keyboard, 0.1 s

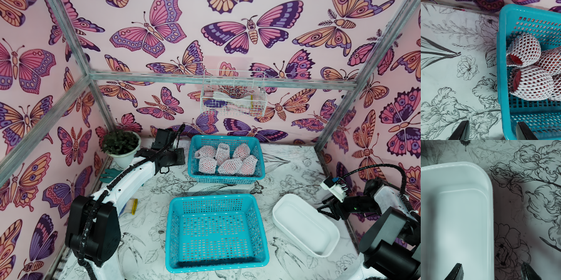R 473 764 358, -51 80 31, 72 20 66, 52. L -119 685 535, 22 75 62, 97 -25 -4, 43. Camera 870, 2 73 68, 100 -3 0

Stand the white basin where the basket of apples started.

R> a2 f12 s2
